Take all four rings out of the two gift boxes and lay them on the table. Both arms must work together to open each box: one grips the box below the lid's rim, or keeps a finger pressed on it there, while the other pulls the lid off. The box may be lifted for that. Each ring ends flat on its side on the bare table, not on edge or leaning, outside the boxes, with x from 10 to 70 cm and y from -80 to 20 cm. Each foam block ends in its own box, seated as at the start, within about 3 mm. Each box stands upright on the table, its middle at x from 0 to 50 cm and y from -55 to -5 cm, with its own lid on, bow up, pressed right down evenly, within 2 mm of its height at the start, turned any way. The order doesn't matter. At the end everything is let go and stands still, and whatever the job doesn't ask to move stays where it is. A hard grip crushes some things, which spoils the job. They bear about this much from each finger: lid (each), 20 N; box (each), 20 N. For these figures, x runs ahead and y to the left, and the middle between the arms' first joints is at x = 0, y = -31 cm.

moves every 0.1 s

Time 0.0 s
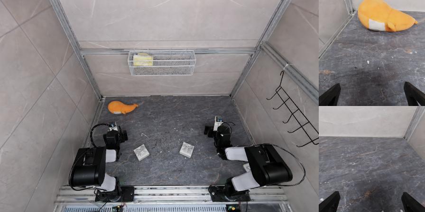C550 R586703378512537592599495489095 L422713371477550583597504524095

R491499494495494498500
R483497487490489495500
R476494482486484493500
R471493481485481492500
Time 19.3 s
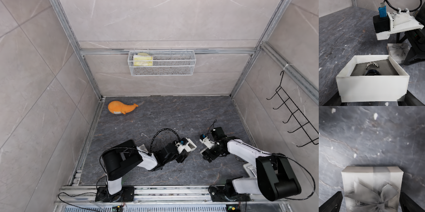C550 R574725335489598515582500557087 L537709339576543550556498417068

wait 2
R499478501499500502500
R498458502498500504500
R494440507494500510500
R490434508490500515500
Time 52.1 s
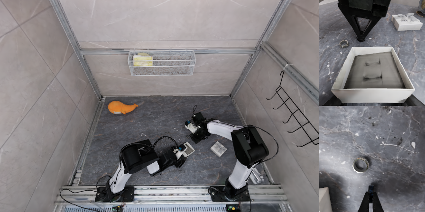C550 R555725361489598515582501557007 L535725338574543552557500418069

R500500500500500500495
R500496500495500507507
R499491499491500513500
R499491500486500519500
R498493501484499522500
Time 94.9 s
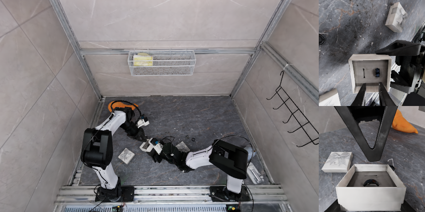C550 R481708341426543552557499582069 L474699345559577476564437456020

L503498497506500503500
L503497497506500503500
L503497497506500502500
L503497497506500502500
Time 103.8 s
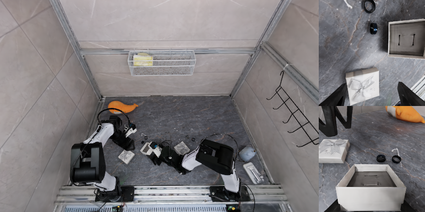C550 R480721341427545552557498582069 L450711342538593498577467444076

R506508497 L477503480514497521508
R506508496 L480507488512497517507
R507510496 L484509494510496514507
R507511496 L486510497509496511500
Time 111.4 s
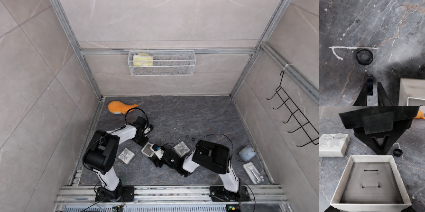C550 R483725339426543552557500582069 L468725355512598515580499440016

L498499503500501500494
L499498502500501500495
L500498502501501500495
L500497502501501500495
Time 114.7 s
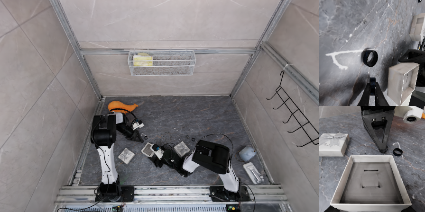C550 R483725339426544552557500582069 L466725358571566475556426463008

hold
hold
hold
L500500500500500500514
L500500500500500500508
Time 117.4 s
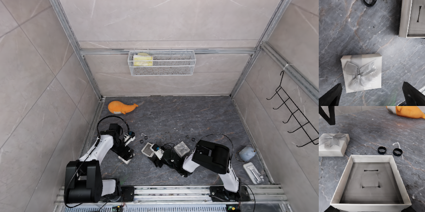C550 R483725339426544552557500582069 L445715332523597504581484444091

L489503506511499510500
L489501509511499509500
L490501510511498508500
L490501510511498507500
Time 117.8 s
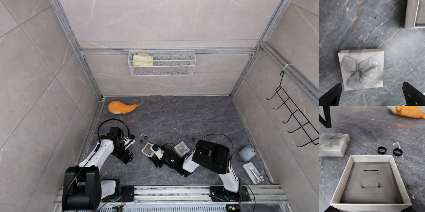C550 R483725339426544552557500582069 L444718329518598507581489443091

L491501509511498507500
L491500510510498507500
L493497512509499506500
L493495515509499505500
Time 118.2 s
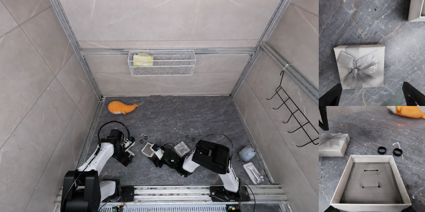C550 R483725339426544552557500582069 L443719327515599508582493443091

L494495515509498504500
L494495515508498504500
L494495514508499504500
L495495513507499503500
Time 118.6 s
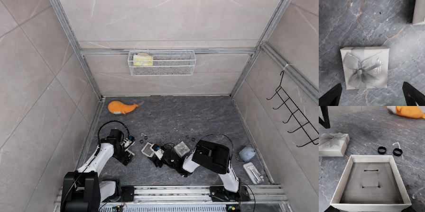C550 R483725339426544552557500582069 L442719329513598512582497443091

L497496509505499502500
L499497506
L500499503
hold
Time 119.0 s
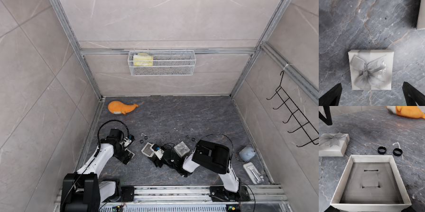C550 R483725339426544552557500582069 L442718331511598516583500444091

hold
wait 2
R500503500 L502510504
R500505500 L504521508
R500505500500500500522 L504525507499501499495
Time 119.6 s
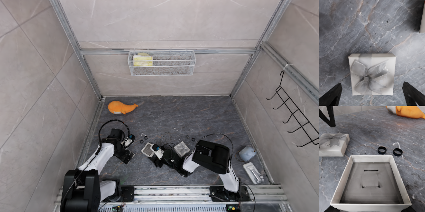C550 R483725339426543552557500582073 L442721332511598516582500443090

R500505500501500500522 L502524503499501500495
R500505500500500500513 L501514503501500500495
R500505500 L501508503502500500495
R505492497 L500505501501500500495
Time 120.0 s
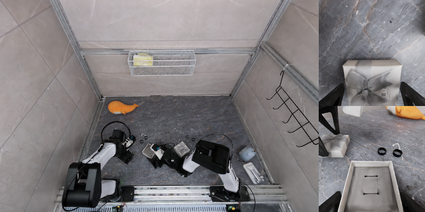C550 R482724339426543552557500582090 L443725334511598517582500443083

R509478494 L500505499499500500495
R514466492 L500505497499500500495
R522463493499502498500 L500505496498500500495
R529472494497504495500 L499504496498500500495
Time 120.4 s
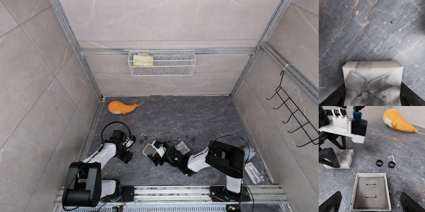C550 R484709338424538553557501582090 L443725333511598517582500443076

R535485494495505491500 L500502498499500500495
R543496499492508489500 L500501498499500500495
R549502503491511488500 L500501499500500500495
R553507507490513487500
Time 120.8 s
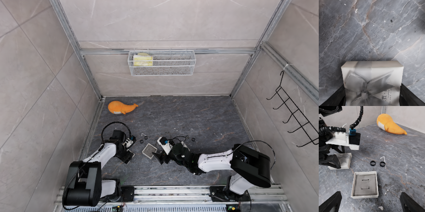C550 R494699338428541556562503578090 L443726333511598516582500443072

R555511506489513486500
R556513506489513486500 L500501499500500500508
R556515505489513486500
R557516505489514486500 L502486499500500497500
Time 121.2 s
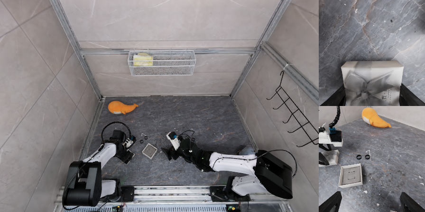C550 R508695341438549561571504570090 L443726333511598516582500443072

R557517504488514486500 L505472499501500493500
R557517503488513487500 L507459501502500491500
R557517503488513487505 L520458506503500488500
R556516502488513487505 L532464506503501487500
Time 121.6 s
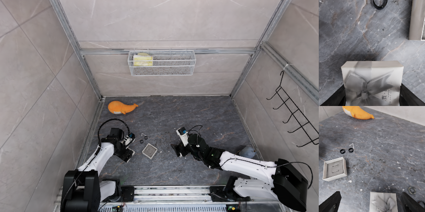C550 R523694345450557565581503559093 L445717334517597519582496444072

R553515501488512488500 L540474502500501486500
R552513501488512489500 L546480502500500487500
R550508502488511490500 L547481506501498487500
R545505502489510491500 L545483510503497488500
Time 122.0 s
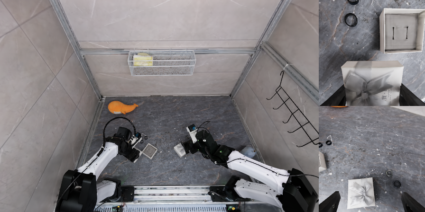C550 R540695348465566566589501545094 L458714332527595516580487441072

R532504499491506493500 L534484513504496489500
R517507495493502494500 L529485515504496490500
R507508493495499495500 L527486515504497491500
R503506494496498497500 L528487514504498492500
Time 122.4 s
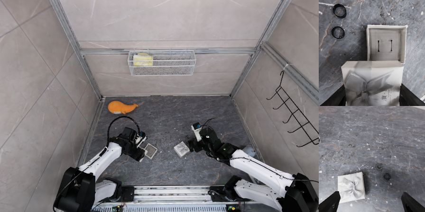C550 R546696348471571565592500540094 L466714333532593517580483443072

R501503496497498497500 L526486514504498492500
R501502496498498498500 L522485514504498493500
R501502497498498498500 L519485514504498493500
R501502498 L518485513504499494500
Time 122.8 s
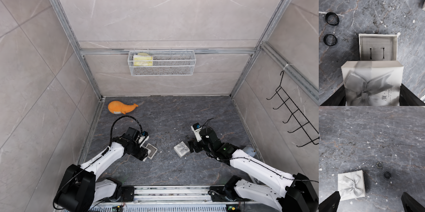C550 R546696347471572563591500541094 L470713333535592518580481444072

R500501498 L518486513504500494500
L518486512504500494500
L517486512504500494500
L514486512504500495500
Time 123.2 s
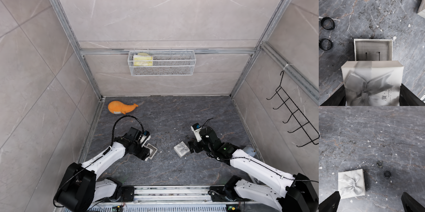C550 R546696347471573562591500542094 L473713334536591518580479444072

L511487511504500495500
L509487511504500496500
L509487510504501496500
L508487510504501496500
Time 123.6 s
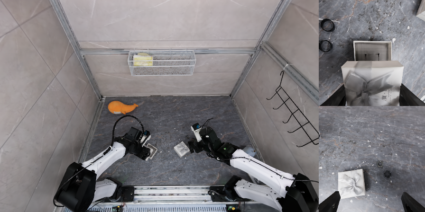C550 R546696347471573562591500542094 L474713334537591519580479444072

L508488510504501496500
L507489509503501497500
L505493506502501498500
L503497502
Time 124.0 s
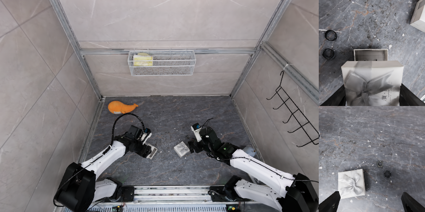C550 R546696347471573562591500542094 L475710337540589522579478443072

hold
hold
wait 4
L498508503
L497514508500498500500
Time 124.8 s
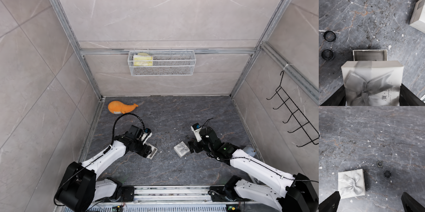C550 R546696347471573562591500542094 L476710337540589521579478443072

L498519507
L498521504
L498516504
L500510506
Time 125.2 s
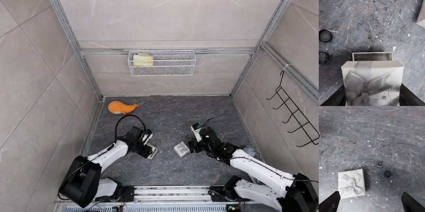C550 R546696347471573562591500542094 L477716338540589521579478443072

L502505509
L503503510
L504502510
L506499512
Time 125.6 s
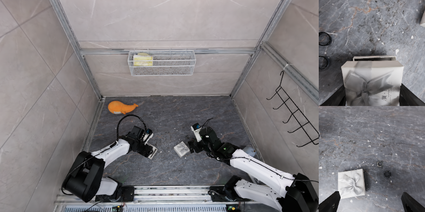C550 R546696347471573562591500542094 L477718340540590520579477444072

L509497509
L510497505
L510498501501499502500
L509499501501498504500
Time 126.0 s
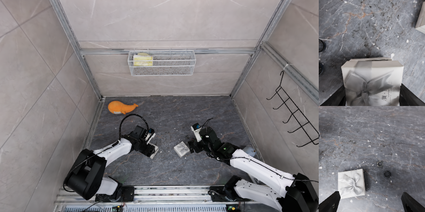C550 R546696347471573562591500542094 L481717340540589520579477442072

L506501502500498506500
L504503503500497508500
L500504503499497509500
L499505502499497510500
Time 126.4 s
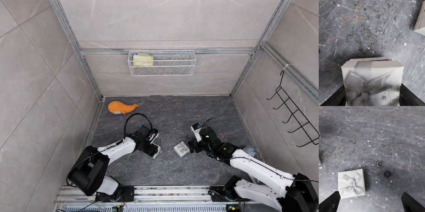C550 R546696347471573562591500542094 L485717341536591519579481442072

L498505501499497511500
L497505501499497511500
L497505501499497512500
L496505501498496512500
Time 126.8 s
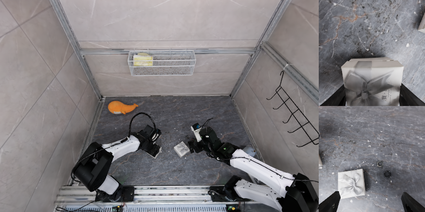C550 R546696347471573562591500542094 L487719341528594518580487442072

L496506500498497512500
L495507500498497512500
L494508499498497512500
L493509499498497512500
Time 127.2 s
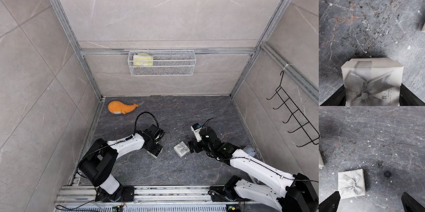C550 R546696347471573562591500542094 L488719341521596517581492442072

L492511498498497512500
L493511499499497511500
L492510499499497508500
L492511498499498506500
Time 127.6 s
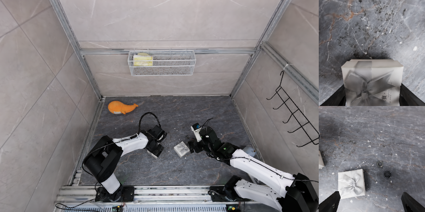C550 R546696347471573562591500542094 L489722341515597517582497443073

L491507499499498505500
L491507499499498504500
L491507499499498504500
L491507499499498504500
L491507499499498504500
L492507499499498504500
L492507498499498504500
L492507498499498504500
L493506498499498504500
L493506498499499504500
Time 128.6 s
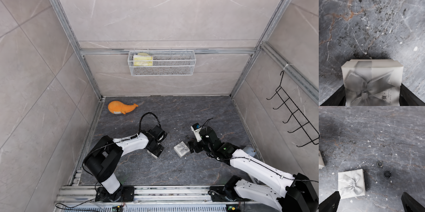C550 R546696347471573562591500542094 L489722341514597517582498443073

L493506498499499504500
L493506498499499503500
L493506498499499503500
L493506498499499503500
L493506498499499503500
L493506498499499503500
L493506498499499503500
L496503499499499503522
L500501500499499503522
L501499500499499502514
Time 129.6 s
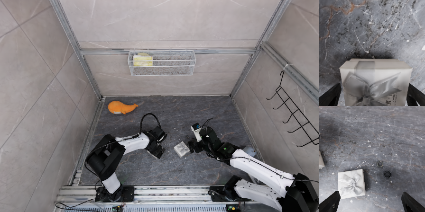C550 R546696347471573562591500542094 L487724341510598515583500444094

L503492502
L504472503
L504455503
L500442503
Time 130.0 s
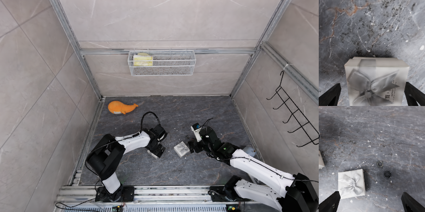C550 R546696347471573562591500542094 L488720342509599515583501445094

L494435501502501498500
L478441497
L465449494
L456456492
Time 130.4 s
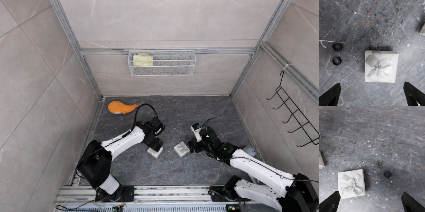C550 R546696347471573562591500542094 L483704343510598517584501446094

L457456492
L473466492500504498500
L488476493500505498500
L498486492500505498500
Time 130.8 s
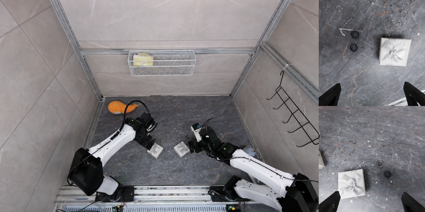C550 R546696347471573562591500542094 L473698342507598516585503447094

L502488495500504497500
L503488497501503496500
L504487498502503496500
L503488499502502496500
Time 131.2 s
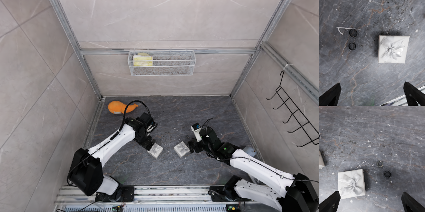C550 R546696347471573562591500542094 L473697341508599515583501445094

L502490500502501497500
L501495500
hold
hold
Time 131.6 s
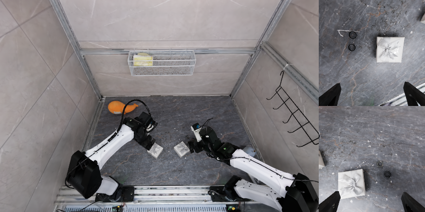C550 R546696347471573562591500542094 L474694341511598516583500444094

hold
hold
hold
hold
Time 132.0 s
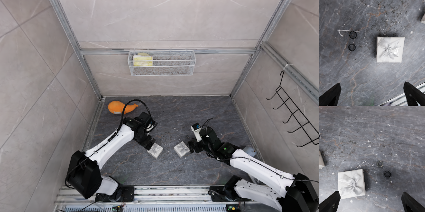C550 R546696347471573562591500542094 L474694341511598516583500444094

hold
hold
hold
hold
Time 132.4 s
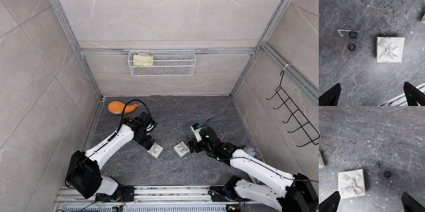C550 R546696347471573562591500542094 L474694341511598516583500444094

hold
hold
hold
hold
